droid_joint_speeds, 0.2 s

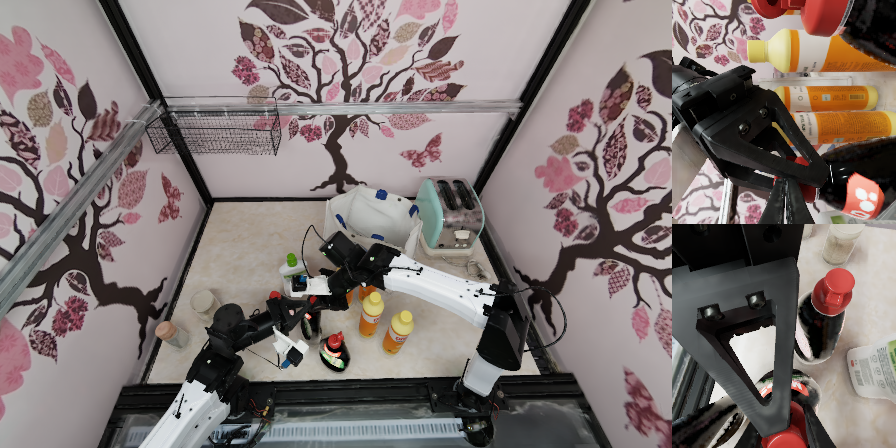R joints 54 101 88 -46 -29 -38, 187 99 188, -13 65 -75, 98 19 -1, 26. L joints -22 25 12 6 38 93, 177 116 205, 48 -87 -10, -6 9 -99, 0. Camera -107 49 856, 64 -2 -76, -3 -100 0

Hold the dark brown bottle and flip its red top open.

[0.00, -0.01, 0.00, 0.00, 0.01, 0.00, 1.00, -0.20, 0.11, 0.00, 0.12, -0.23, -0.04, 1.00]
